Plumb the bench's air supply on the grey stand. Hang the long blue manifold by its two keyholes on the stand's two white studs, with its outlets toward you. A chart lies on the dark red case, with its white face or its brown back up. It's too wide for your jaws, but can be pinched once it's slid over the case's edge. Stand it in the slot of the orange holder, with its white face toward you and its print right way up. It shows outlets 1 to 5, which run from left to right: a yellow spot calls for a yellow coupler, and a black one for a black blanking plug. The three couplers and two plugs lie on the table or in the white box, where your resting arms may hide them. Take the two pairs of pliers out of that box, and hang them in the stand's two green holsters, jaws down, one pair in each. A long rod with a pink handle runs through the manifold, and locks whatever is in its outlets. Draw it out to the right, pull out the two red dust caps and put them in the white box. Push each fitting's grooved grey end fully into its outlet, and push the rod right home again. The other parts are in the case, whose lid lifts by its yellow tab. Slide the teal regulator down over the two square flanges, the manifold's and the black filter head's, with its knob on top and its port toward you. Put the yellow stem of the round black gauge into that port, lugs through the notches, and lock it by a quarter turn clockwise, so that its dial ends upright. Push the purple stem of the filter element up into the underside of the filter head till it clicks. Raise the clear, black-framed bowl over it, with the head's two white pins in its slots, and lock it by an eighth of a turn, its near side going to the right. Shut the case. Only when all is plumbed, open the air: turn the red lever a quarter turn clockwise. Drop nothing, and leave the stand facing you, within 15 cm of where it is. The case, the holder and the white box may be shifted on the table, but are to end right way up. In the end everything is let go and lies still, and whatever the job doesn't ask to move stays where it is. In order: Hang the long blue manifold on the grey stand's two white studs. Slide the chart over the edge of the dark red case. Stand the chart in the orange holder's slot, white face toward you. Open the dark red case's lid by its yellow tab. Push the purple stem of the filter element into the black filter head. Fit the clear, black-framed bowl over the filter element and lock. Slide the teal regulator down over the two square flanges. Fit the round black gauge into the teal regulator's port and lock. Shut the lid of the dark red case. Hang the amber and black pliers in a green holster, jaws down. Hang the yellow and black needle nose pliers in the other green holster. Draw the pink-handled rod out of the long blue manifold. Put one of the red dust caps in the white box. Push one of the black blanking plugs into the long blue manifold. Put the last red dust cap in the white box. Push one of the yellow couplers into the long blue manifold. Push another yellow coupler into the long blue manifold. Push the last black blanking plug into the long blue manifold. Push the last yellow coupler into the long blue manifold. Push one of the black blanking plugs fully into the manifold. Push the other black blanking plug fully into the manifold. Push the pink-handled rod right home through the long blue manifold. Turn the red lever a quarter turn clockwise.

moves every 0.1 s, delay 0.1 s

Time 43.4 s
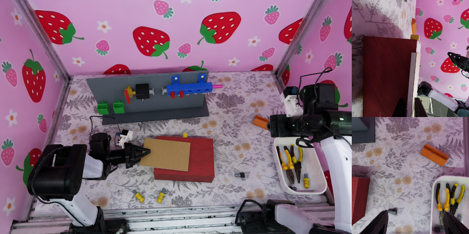C557 R587654345497586550600500505070 L476696339596517524517402506008

L499478500502500496500
L499475499503500495493
L499476499502500495495
L499475498501500495500
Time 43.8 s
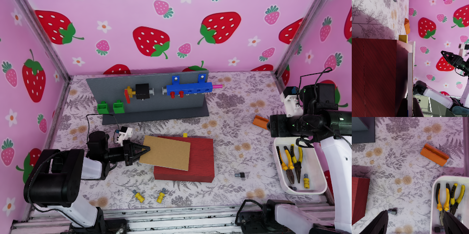C557 R587654345497586550600500505070 L476691339596514524513401505004

L500472499502501495500
L499471500505501496500
L499476499505502497496
L499483498504502498496
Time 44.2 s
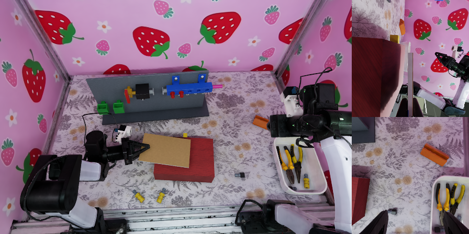C557 R587654345497586550600500505070 L476685340596511525510401506004

L499487499504502498496
L499490499504502498496
L499491499504502499496
L499491499505502499496
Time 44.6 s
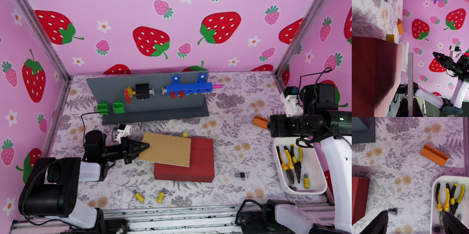C557 R587654345497586550600500505070 L476684340596510525509401506004

L499492499505502499496
L499492500505501499496
L499493500504501499496
L499496501
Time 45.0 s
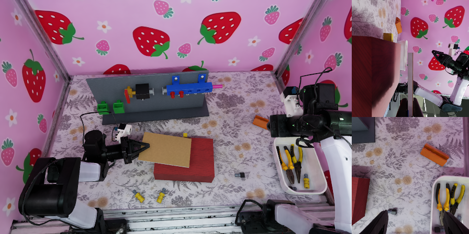C557 R587654345497586550600500505070 L476683339597509524508400504004

L499498501
hold
hold
hold
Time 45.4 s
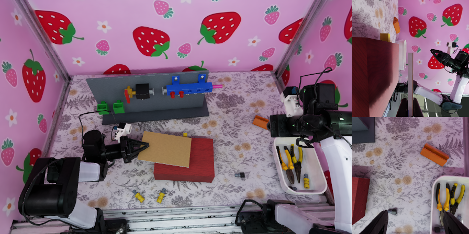C557 R587654345497586550600500505070 L476682339597508524508400502004

hold
L500496501
L500490501
L503485501494500502496
L506481501489500502496
L509482502484500503496
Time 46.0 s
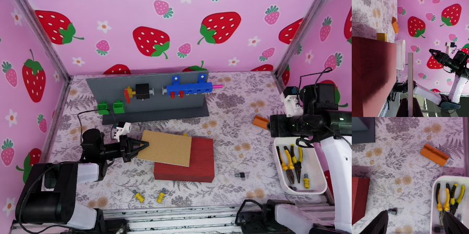C557 R587654345497586550600500505070 L476676340597508523508400502004

L509489501480500504496
L512495500474500505496
L513495499470499506496
L515494498467499507496
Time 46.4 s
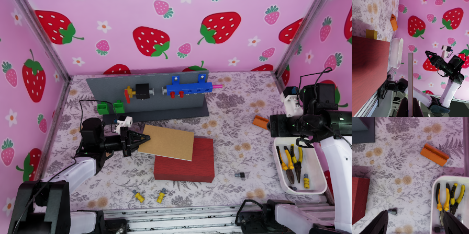C557 R587654345497586550600500505070 L479670341597514521510402518004

L515493497465500508496
L516492496460500509496
L518493495457500509496
L520496493450500510496
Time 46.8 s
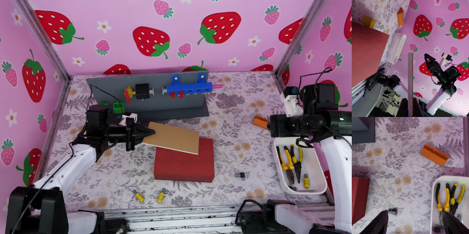C557 R587654345497586550600500505070 L484662343596524514516411543004

L521499492446500512496
L521499491443500513496
L520498488443500513496
L520499485442501513496
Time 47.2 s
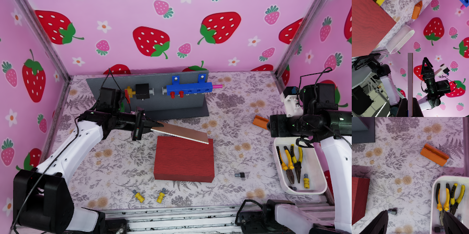C557 R587654345497586550600500505070 L491657346594535500523439576004

L519498483441501513496
L520497483440501513496
L520495481440501513496
L527492480441502512496
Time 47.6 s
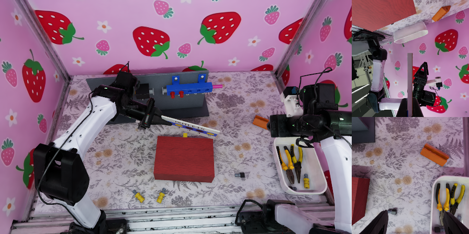C557 R587654345497586550600500505070 L499654348590539482527482594004

L534488480442502511496
L533489480451502508496
L529490481460501506496
L515493482471499505496
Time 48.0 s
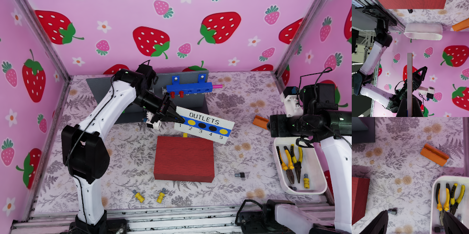C557 R587654345497586550600500505070 L509652347586536465530519594004

L507494485478499503496
L503496487483500502496
L502497488486500501496
L502497488487501501496
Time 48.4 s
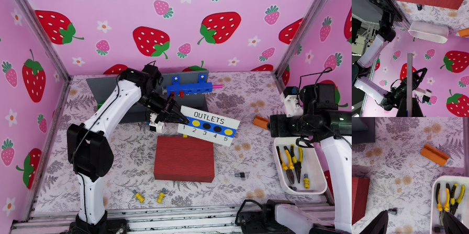C557 R587654345497586550600500505070 L511652346586535464528527592004

L502497489488501501496
L502498490490501501496
L501500492492501501496
L500500494494500501496
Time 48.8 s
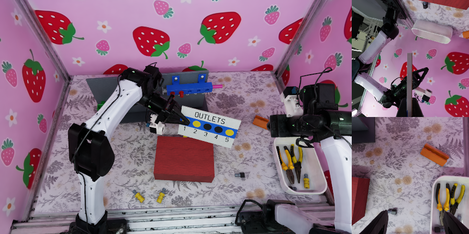C557 R587654345497586550600500505070 L511651344586532461528534590004

L499501497497500501496
hold
hold
hold
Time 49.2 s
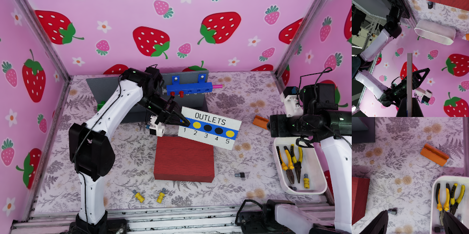C557 R587654345497586550600500505070 L511651344586531460528537589004

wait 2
L501501495504502501496
L502500491508504501496
L503498479519510502496
L503496469529515504496
L502492460537519505496
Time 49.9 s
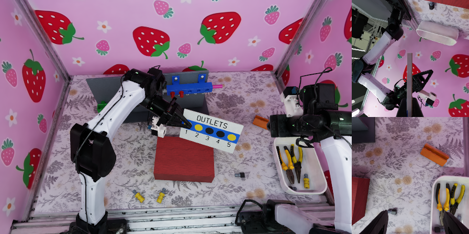C557 R587654345497586550600500505070 L514652340583536456534530589004

L500487456543521505496
L498485458546522505496
L496489464546522505496
L495494472546522505496
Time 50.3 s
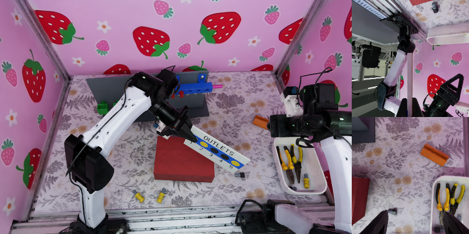C557 R587654345497586550600500505070 L517647324570555455555499584004

L495496479546523505496
L495494486547524505496
L494492490548525504496
L493491495547526504496
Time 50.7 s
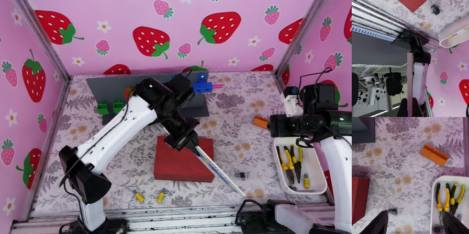C557 R587654345497586550600500505070 L519647315556573461575475561004

L491492498547526504496
L491492505547527505496
L491493509547527505496
L492492516546528506496
